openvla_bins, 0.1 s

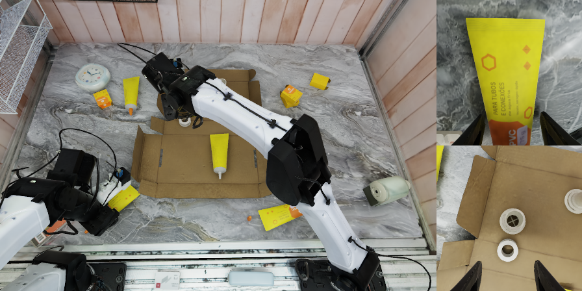R -98 -106 743, -13 -3 99, 98 -18 12, 57. L -286 172 669, 5 37 93, 78 56 -27, 61. Camera 702, 3 -45 -89

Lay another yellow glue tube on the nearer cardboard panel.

128 128 128 128 128 128 158 128 128 128 128 128 128 166
